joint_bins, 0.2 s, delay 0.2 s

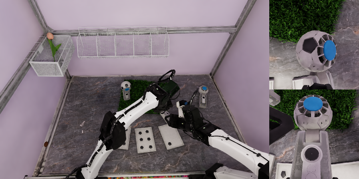R joints 28 67 35 -10 -6 36, 292 -133 119, 61 44 -66, 8 -86 -50, 47. L joints -52 132 131 -67 -9 -63, 356 -95 142, 35 -19 -92, 18 -95 26, 18. Camera -120 67 878, 64 -1 -77, -2 -100 -1

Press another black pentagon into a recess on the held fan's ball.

128 128 128 128 128 128 4 127 129 130 127 128 127 32
